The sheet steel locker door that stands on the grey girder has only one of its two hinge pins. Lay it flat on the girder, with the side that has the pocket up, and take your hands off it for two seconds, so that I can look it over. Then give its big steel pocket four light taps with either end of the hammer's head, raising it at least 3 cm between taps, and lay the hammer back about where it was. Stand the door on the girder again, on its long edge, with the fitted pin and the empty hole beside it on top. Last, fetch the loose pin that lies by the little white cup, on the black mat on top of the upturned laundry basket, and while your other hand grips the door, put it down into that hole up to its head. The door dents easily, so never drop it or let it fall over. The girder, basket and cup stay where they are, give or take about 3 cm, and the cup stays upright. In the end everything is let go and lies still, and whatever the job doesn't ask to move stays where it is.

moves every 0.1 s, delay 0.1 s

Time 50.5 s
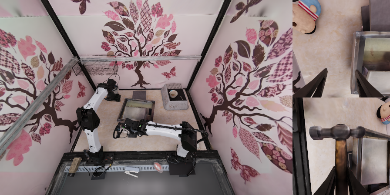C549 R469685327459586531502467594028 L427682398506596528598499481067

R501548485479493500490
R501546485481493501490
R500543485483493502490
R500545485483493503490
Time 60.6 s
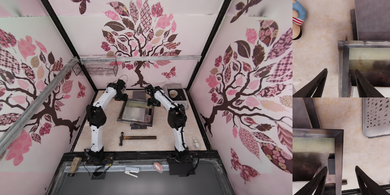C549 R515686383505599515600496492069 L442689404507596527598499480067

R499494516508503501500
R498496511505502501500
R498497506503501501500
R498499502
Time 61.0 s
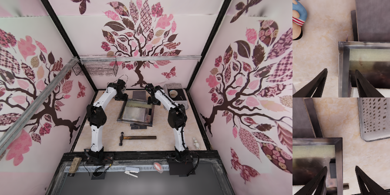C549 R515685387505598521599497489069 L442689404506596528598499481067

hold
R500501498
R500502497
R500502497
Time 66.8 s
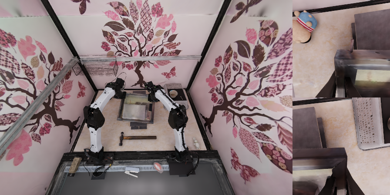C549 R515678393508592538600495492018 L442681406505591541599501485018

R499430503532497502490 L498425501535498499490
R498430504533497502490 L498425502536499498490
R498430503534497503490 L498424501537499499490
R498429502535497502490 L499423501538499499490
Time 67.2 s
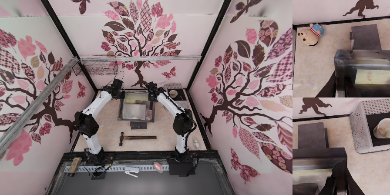C549 R516669390508583555600495493018 L442670402505581558599503488018

R498428500536497502490 L499423499539499499490
R498427499537496502490 L499422497540499499490
R498427497538496502490 L499423495540499499490
R498426495538496502490 L499422493541499499490
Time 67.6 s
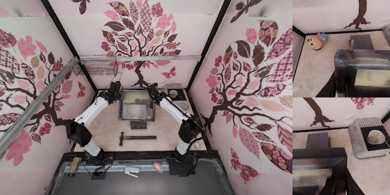C549 R516662388507570571600495494018 L442661398505568573599504490018

R497426493538496501490 L498423491541499499490
R497425491539496501490 L498423489542499499490
R497426488539495501490 L498423487542499499490
R498427485539495501490 L499424485542499500490
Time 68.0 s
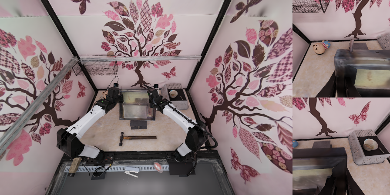C549 R516657384506553585600495496018 L442655393504550586600504493018

R497428483540495501490 L498425482542499500490
R497428480540495500490 L497427480543499500490
R496431478539495500490 L497430477542498500490
R497433476539495500490 L497432475542498500490
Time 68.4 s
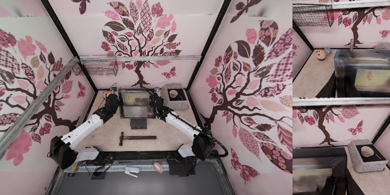C549 R517652380505531595600495496018 L443649387503529596600505496018

R498438476537495500490 L497436475540498500490
R497444475534495500490 L497441475538498500490
R496451477530495500490 L497448477533498501490
R496458478527495500490 L496454479530498501490
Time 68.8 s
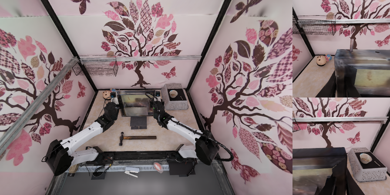C549 R518650377504510599600494496018 L443647382502507600600503498018

R496467481523495500490 L496461482526498502490
R495474483520495500490 L496468484523499502490
R495480486517495501490 L495473487520499502490
R494486488515495501490 L495479490518499502490
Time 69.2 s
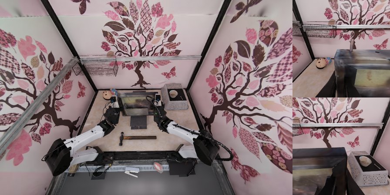C549 R518651374504500600600494496018 L444648379501497600600503499018

R494483490513495501490 L495475492516499502490
R494483490512495500490 L495476492515499502490
R493487491510495500490 L495481493513499502490
R493491491510495500490 L496485493512499502490
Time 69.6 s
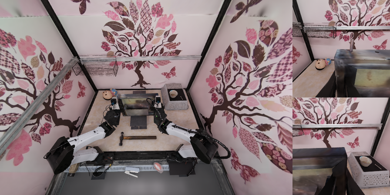C549 R518654374504495600600494496018 L444650378502492600600503499018

R493491492509495500490 L495486493511499502490
R493494492507495499490 L495489493509499501490
R492496493506495499490 L495492494508499501490
R492499493505495499490 L495495494507499501490
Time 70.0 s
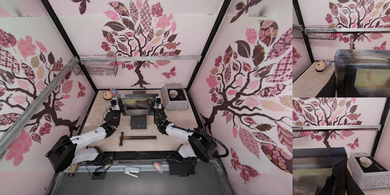C549 R518654373504492600600495496018 L444650378502488599600504499018

R492502493505495499490 L495498495506499501490
R493505494504495499490 L495501495505499501490
R492506494503495499490 L495502495505499501490
R492506494502495499490 L495501495504499501490
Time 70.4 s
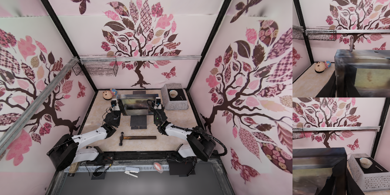C549 R518654373504489599600495495018 L444650377502485599600504499018

R492506494502495499490 L495502495503499501490
R492506494501495499490 L495502495
R492506494501495499490 L495502495
R493506495501495498490 L495502495
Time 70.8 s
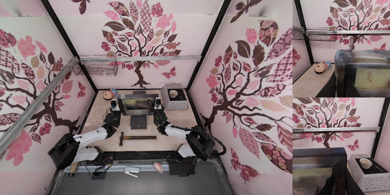C549 R518654373504488599600495495018 L444650377501483599600504499018

R493506496500495498490 L495502496
R493506497499495499490 L495502498
R493506498499495499490 L495502499
R493506499499496498490 L495502499
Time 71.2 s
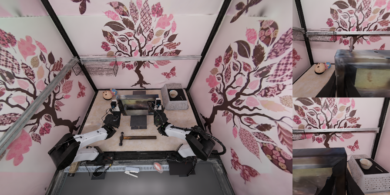C549 R518654372504486599600495496018 L444650376502481598600504499018

R493506499498496498490 L495502499
R493506499498496498490 L495502499
R493506499498496498490 L495502499
R497503500498496498540 L498502500
R501501500498496498540 L500501500
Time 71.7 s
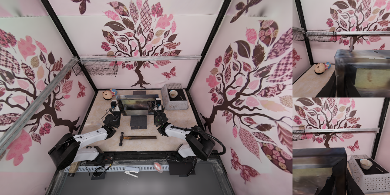C549 R518655372502486599600495497022 L444650376502481598600504499018

R504498493499499499534
R516484486504506505505
R523476473506510508500
R527475464507512508500
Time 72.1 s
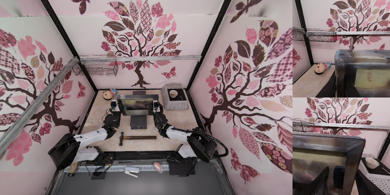C549 R514660368489492599599487510060 L444650376502481598600504499018

R528475471506512508500
R538476483500513506500
R551479494494515505500
R561485502486515502500
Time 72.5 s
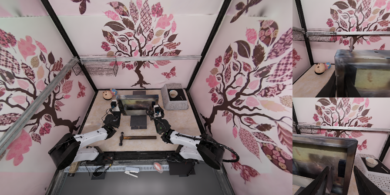C549 R513657359484489598598488515060 L444650376502481598600504499018

R564491510480513500500
R561498518476511498500
R556504520474508497500
R540507513480506498500
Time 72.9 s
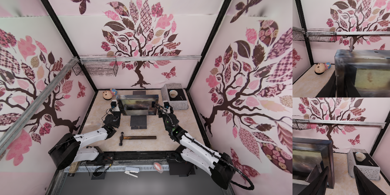C549 R529653359491504599599489510060 L444650376502481598600504499018

R536506513482504498500
R536501517484503498500
R539490519489506499500
R539486522492506499500
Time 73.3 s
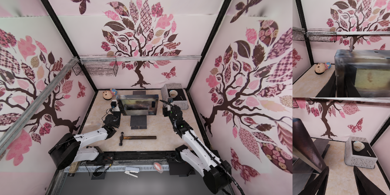C549 R541661364490536593598489515060 L444650376501481598600504499018

R537486524492504497500
R539485525493504496500
R542484527493504494500
R542485528493503493500
